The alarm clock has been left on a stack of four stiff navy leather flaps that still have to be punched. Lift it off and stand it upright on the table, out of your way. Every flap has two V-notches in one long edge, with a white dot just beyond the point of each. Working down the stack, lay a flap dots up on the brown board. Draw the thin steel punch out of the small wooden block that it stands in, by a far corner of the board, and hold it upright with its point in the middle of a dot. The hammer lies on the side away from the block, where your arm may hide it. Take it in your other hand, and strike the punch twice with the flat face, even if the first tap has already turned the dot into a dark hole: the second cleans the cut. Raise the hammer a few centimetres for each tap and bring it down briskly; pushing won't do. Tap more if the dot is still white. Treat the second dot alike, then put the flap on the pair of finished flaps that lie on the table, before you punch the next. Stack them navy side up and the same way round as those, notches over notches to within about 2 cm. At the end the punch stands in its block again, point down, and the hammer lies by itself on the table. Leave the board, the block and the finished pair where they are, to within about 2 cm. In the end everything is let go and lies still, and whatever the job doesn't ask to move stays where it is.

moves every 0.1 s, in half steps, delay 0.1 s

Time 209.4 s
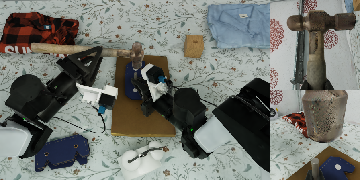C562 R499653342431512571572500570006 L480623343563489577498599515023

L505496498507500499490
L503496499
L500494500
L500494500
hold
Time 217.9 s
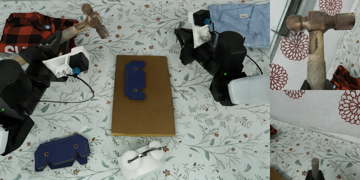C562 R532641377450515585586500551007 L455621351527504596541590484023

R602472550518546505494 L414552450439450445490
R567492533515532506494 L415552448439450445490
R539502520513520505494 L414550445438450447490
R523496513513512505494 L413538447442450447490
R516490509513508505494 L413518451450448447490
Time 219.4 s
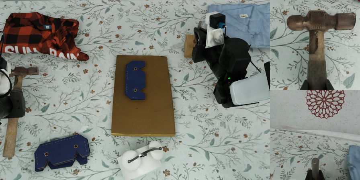C562 R546648384470512595595499530007 L418663329493581558600503508023

R503490499 L503528502501504498490
R501490498 L504528497499506502490
R502490501 L502516497496506503490
R502490501 L500510496498506503490
R502492501 L500504496498506503490
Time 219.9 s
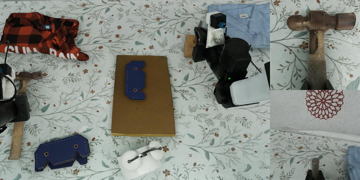C562 R547647384471511595596499530007 L419668329494581558600501509023

R500496500 L501504494496506503490
L500504491496506503490
L500506491494506503490
L500506491494506503490
L499504490495504504490
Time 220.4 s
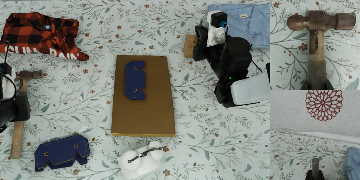C562 R547646384471510595596499529007 L419668330495581559600500508023

L499506490495504502490
L499504493
L498502495
hold
hold
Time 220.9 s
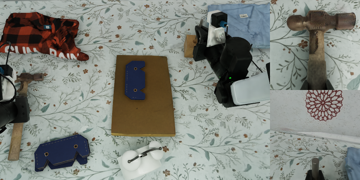C562 R547646384471510595596499529007 L419669328495582557600502506023

L501496503
L500496504
L500496504
L500496504
L500496504
L500496504
L500496504
L500496504
L500496504
L500496504
L500496504
L500496504
R501506498 L500498504
R500512496497500501494 L501500507504500500490
R502530497494500499494 L501506507
R500546496491500500494 L499514506
R502556497489500499494 L500520500
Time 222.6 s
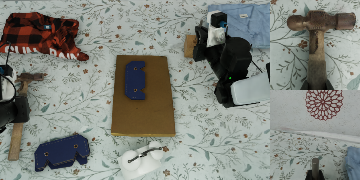C562 R547646384471511595596499529007 L419669329495581558600501506023

R500566496487500499494 L501528494497500501490
R502560497491500500494 L501526489
R499546497496500500494 L501524487
R499534497 L501522487495500502526
R499528497 L501522487496500500526
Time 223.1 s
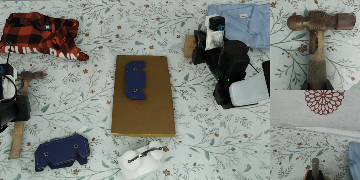C562 R547651384471514595596500529007 L419669331495581559600501506024

R502526497 L500522484495500502522
R502530497 L502536467486500501500
R502528497 L502544460479500500500
R501518498 L502542460479500500500
R500506500 L500514470487500499500
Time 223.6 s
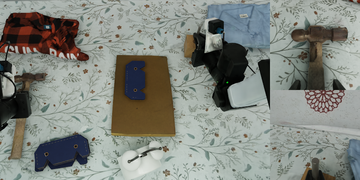C562 R547654383471514595596500529007 L419668333495577563600501506047

R500504500 L502484480493500501500
L501454478493500501500
L500430475491500500500
L507402488496498500500
L515392497500496500500
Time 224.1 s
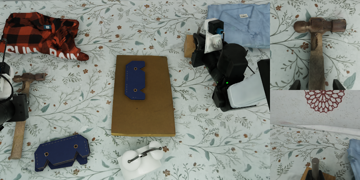C562 R547654383471514595596500529007 L419663329495580559600502506047

L557432504492492498508
L594476511481488496508
L628506516474490497511
L636514523475490500508
L636506528478490502511
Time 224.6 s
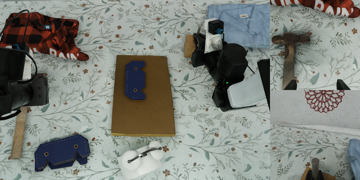C562 R547654383471514595596500529007 L438653333499584554600500502059

L637498530483490502507
L634498531482490504511
L632500526481492505508
L629504524480494507511
L626506520479494509507
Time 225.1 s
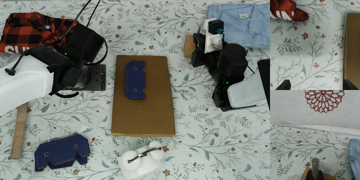C562 R547654383471514595596500529007 L471654342501589545600499498076

L631504527483496506511
L638502536486498504508
L599514523488498505506
L560528508489498508500
L510550490488496509500
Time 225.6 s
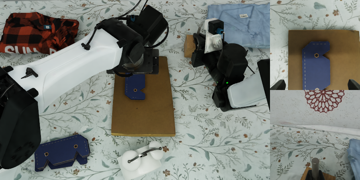C562 R547654383471514595596500529007 L502654352505591541600497495089

L497560489491496509500
L490562490493496508500
L490566492494496506500
L491558495494496506500
L493548496497498505500
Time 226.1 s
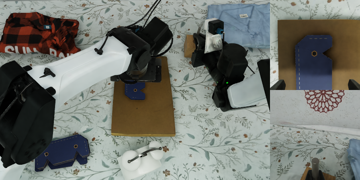C562 R547654383471514595596500529007 L502663350501593536600500496089

L495532497
L495522497
L496514500
L497512498
L495512497
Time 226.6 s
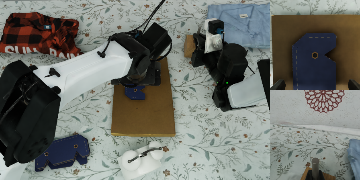C562 R547654383471514595596500529007 L502666350501593536600500496089

L493512496497498505500
L492512498
L494508499
L494502499
L497496498
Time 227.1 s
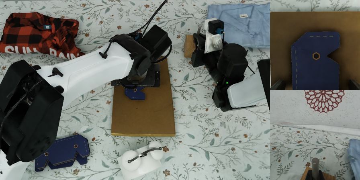C562 R547654383471514595596500529007 L501668349500594535600502497089

L497494501
L499494502
L501494503
L503494502
L503492502
